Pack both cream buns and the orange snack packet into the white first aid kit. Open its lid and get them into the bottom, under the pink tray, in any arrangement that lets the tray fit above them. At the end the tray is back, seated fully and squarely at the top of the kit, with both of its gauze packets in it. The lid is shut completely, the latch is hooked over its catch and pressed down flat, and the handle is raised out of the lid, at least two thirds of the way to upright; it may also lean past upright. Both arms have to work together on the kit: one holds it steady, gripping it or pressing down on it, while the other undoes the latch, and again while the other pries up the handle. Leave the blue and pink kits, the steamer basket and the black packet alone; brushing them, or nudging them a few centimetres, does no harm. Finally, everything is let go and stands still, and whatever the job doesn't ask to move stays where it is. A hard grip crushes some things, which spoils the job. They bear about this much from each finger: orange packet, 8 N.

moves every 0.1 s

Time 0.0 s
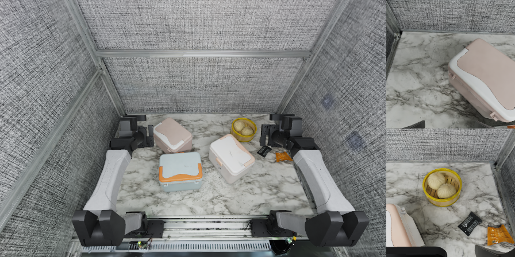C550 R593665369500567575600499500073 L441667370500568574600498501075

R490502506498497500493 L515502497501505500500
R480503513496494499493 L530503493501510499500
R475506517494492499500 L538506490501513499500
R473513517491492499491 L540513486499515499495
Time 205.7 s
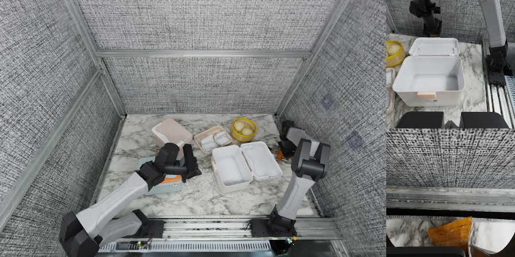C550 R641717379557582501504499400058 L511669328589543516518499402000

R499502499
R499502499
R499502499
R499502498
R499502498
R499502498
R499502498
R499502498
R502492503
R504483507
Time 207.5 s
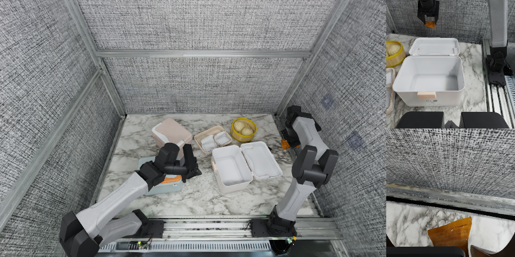C550 R634688380556582512520501402058 L511669328589543516518499402000

R470486491495480501500
R470494489494480501500
R467495488494479501500
R470495489495481501500
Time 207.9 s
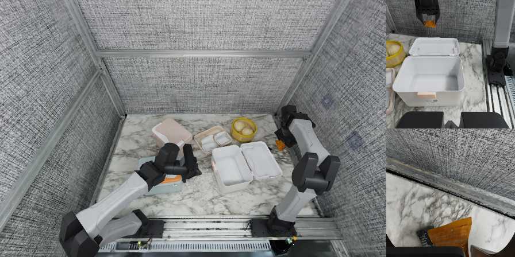C550 R623684377551583521539499408058 L511669328589543516518499402000

R468491491497480500500
R466492489497480500500
R470495490496482500500
R468496490497481500500
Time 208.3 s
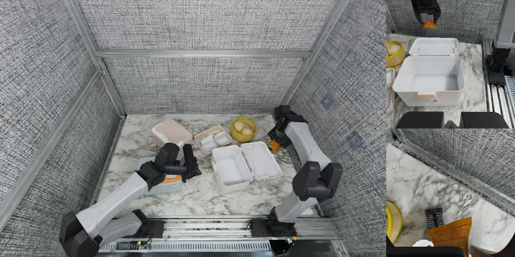C550 R612680374546584530556499417058 L511669328589543516518499402000

R466497488496480500500
R468498489496482500500
R467497489497481500500
R465498486496480500500
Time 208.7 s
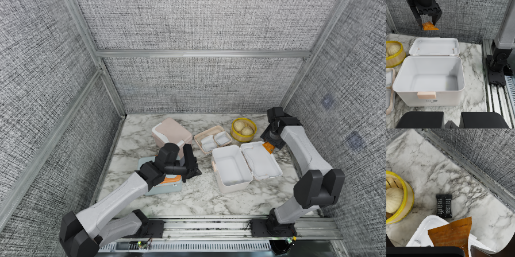C550 R601678371539584538571499429058 L511669328589543516518499402000

R469499488496482500500
R467497488497481500500
R466498486497480499500
R470499487496482499500
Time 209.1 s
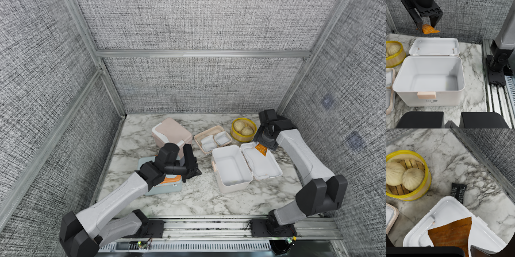C550 R589675368530584545583500445058 L511669328589543516518499402000

R469498487497481499500
R467498486497480499500
R471499487497482499500
R469499486497481499500
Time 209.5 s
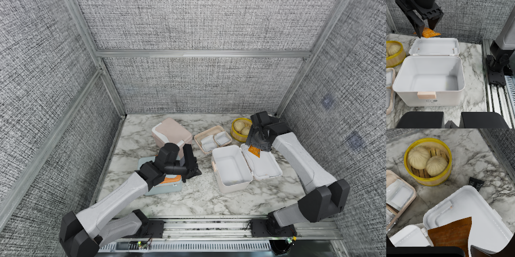C550 R578673364521584550592500461058 L511669328589543516518499402000

R467500485497480499500
R473502487496483499500
R471503486497481499500
R469504485497479498500
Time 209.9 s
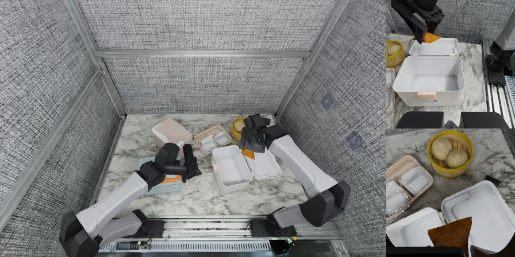C550 R568672360511584552598500479058 L511669328589543516518499402000

R474503487497482498500
R473505488498481499500
R471508488498479499500
R465515485498475498500
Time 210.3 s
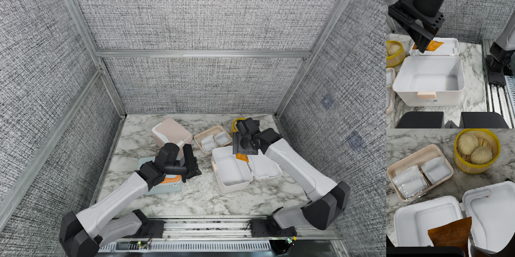C550 R558673356499584554600501500058 L511669328589543516518499402000

R464521484497473498500
R477533488497480497500
R489541492497487497500
R498540494497493497500
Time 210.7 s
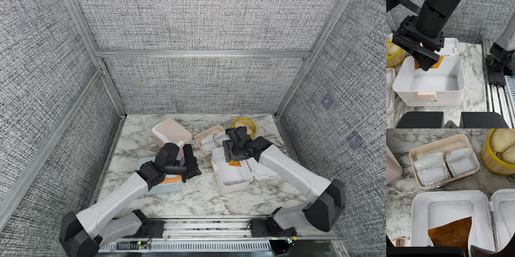C550 R550683353489585552598502518058 L511669328589543516518499402000

R501541495497495497500
R500541497498496498500
R501537497498497497500
R502540496498498497500
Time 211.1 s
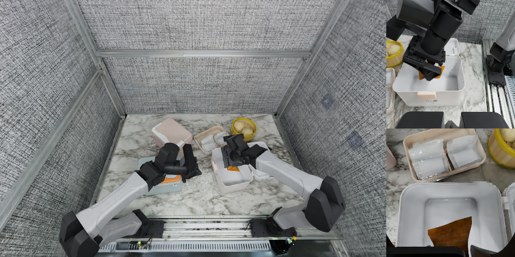C550 R549695353488584552598502520058 L511669328589543516518499402000

R502543498498498497500
R503543496496498496500
R504541495495498495500
R503538496496498496500
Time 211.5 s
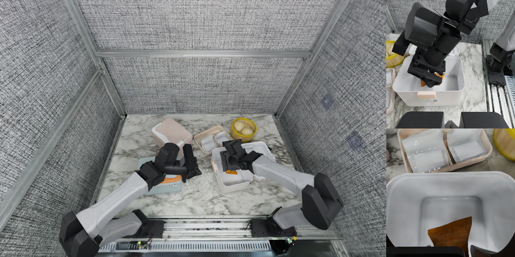C550 R549705353487584553598502520058 L511669328589543516518499402000

R503534496496498496500
R503530495496498496500
R503526496496498496500
R503523496496498496500
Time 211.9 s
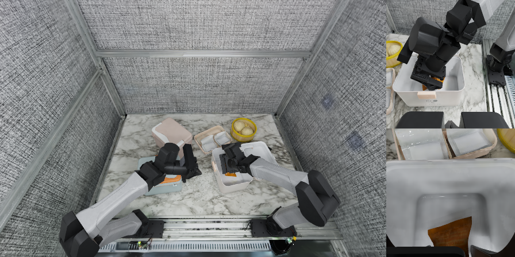C550 R549711353487584553598502520058 L511669328589543516518499402000

R503522496496498496500
R503522496496498496500
R503522496496498496500
R503521496496498496500
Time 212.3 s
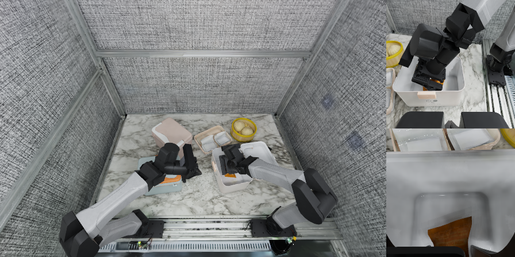C550 R549714353487584553598502520058 L511669328589543516518499402000

R504519496496499496500
R503516496496499496500
R503514496497499496500
R503512497497498497500
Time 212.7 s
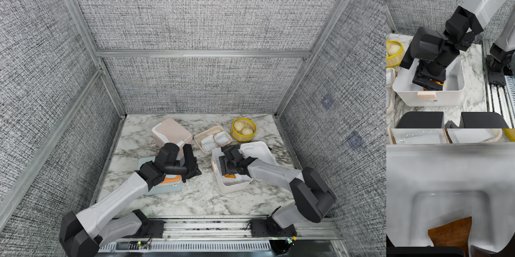C550 R549715353487584553598502520058 L511669328589543516518499402000

R503512496497498497500
R503512496497498497500
R503511497497499496500
R502509497497499497500
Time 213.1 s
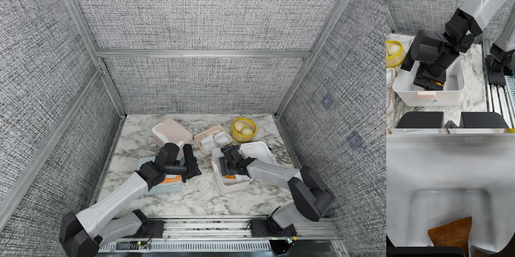C550 R550717352488585551598501521058 L511669328589543516518499402000

R501505498
hold
hold
hold
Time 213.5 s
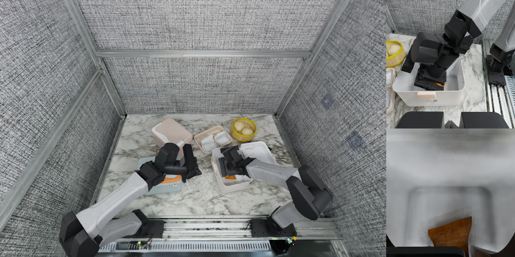C550 R550718352489586550598500522058 L511669328589543516518499402000

hold
hold
hold
hold
R499499502500500500509
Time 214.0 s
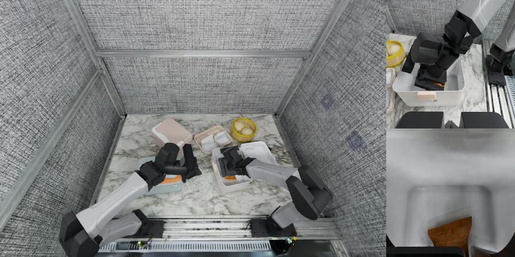C550 R550718351489586550598500522060 L511669328589543516518499402000

R499499501500500500509
R499499502501500500505
R499497503
R499498502
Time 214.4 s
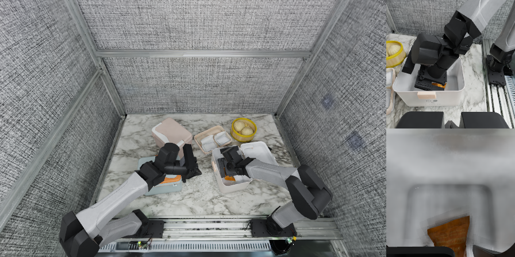C550 R550719351490586549598499522066 L511669328589543516518499402000

R498498502
R499498502
R499498502
R499498502
R499498502
R499478502
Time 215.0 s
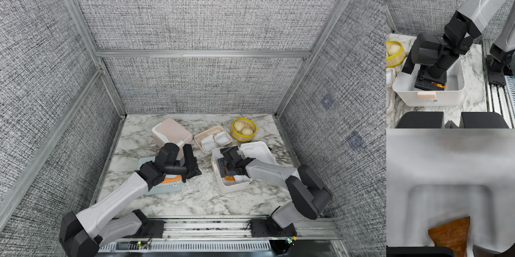C550 R550718351490587549598499522066 L511669328589543516518499402000

R499457502
R498439504502500502500
R495429508505500504500
R496430507505500504500
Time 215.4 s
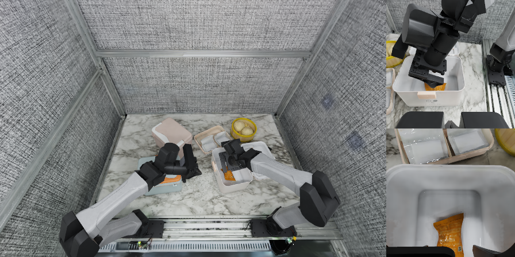C550 R550701351491587548597498522066 L511669328589543516518499402000

R497434504503500503500
R502438510503500502500
R507440517503500503500
R514457527502499502500
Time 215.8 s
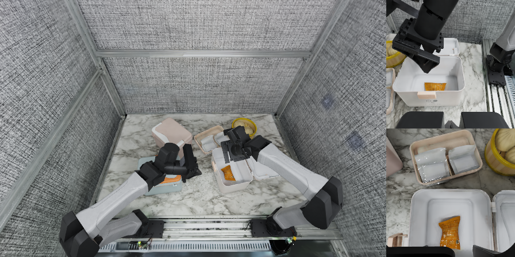C550 R550680355488586551597500523066 L511669328589543516518499402000

R521476534
R523493535497498498500
R516502521496497498500
R516502522497497499500
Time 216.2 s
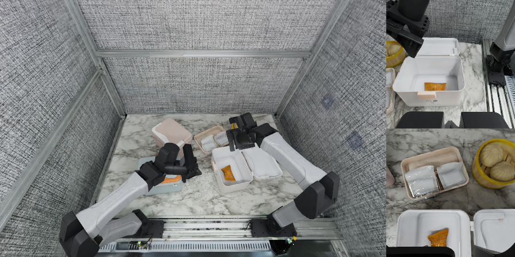C550 R557675365489586551598499522066 L511669328589543516518499402000

R519502526498497500500
R524504535
R518505524
R517506525498498499505
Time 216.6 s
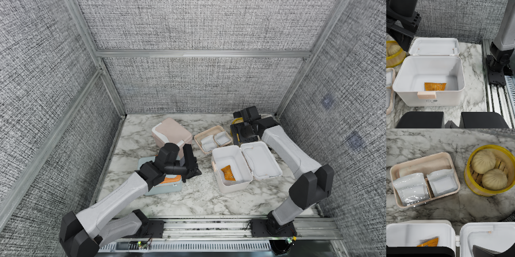C550 R563676375489586550597499522067 L511669328589543516518499402000

R519504528499498500505
R525505535
R520507524
R518507525
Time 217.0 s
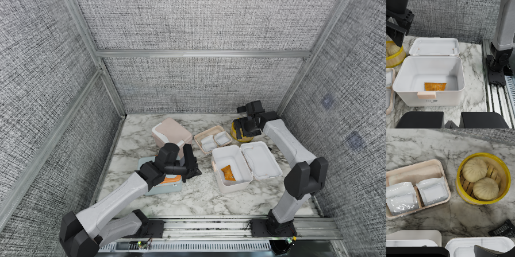C550 R569677384490586550597499522071 L511669328589543516518499402000

R519505528500497500500
R525505535
R521506524
R520508524
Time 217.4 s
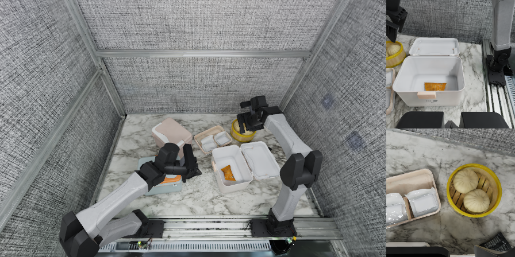C550 R575678394489586551597498524071 L511669328589543516518499402000

R521509526499498501500
R526510533
R522511522
R520514522498498501500
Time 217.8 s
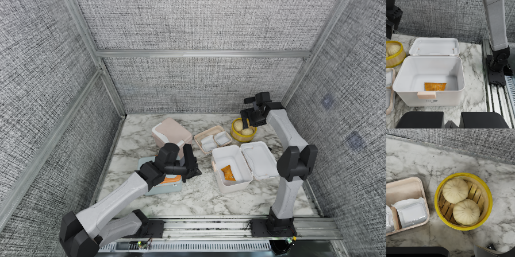C550 R582680403488585551597499524071 L511669328589543516518499402000

R519516523498497501500
R521518527
R521519520
R516522513
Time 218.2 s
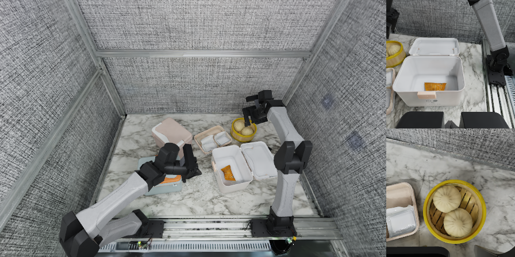C550 R587684411487585551597499526071 L511669328589543516518499402000

R510521509
R508520508
R508521505
R509521503496500501500
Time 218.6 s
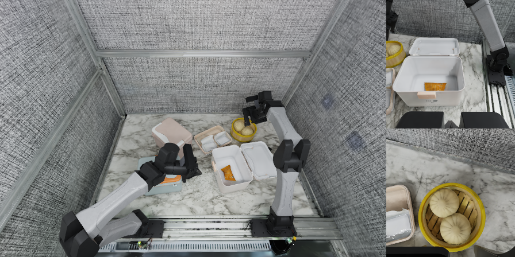C550 R588686415486584552596499527071 L511669328589543516518499402000

R510522501496500501500
R509522501495500501500
R509520502496500501500
R508520502496501501500
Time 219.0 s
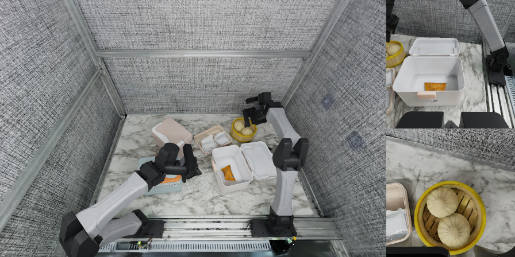C550 R589691415485585550596500528071 L511669328589543516518499402000

R508516502
R507511502
R507508501
R506507501
R506507501
R506507501
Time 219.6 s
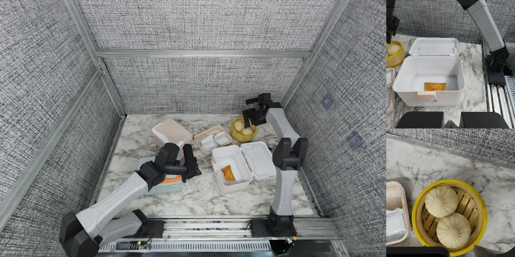C550 R590693416485586549596501528071 L511669328589543516518499402000

R506507501
R503505500
R501501500
hold
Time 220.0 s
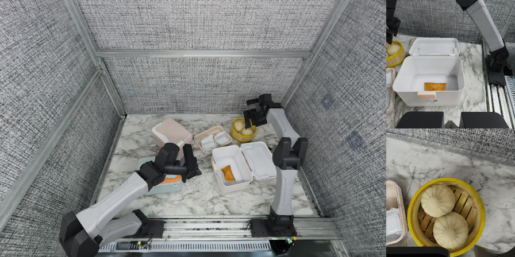C550 R591694416485586548596501527071 L511669328589543516518499402000

hold
R498511506500494500500
R498522511500489500500
R498522510500489500500
R499524506499491499500
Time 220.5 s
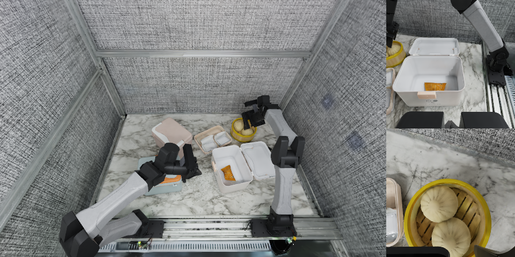C550 R590700419481586547594502535071 L511669328589543516518499402000

R499519506500493499500
R499516504501494500500
R499518501499496500500
R500519497498497500500
